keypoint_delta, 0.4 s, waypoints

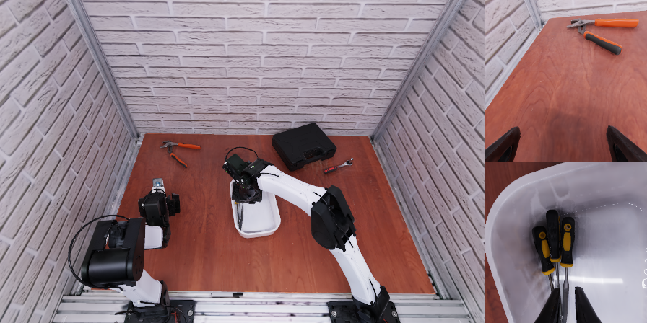R 14 827 484, -9 97 23, 99 10 -3, 13. L -305 831 490, -30 47 83, 95 19 24, 85. Camera 886, 1 78 63, 100 -1 0

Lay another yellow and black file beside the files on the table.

R496515500511502500502499500 L500500500500500500500500500
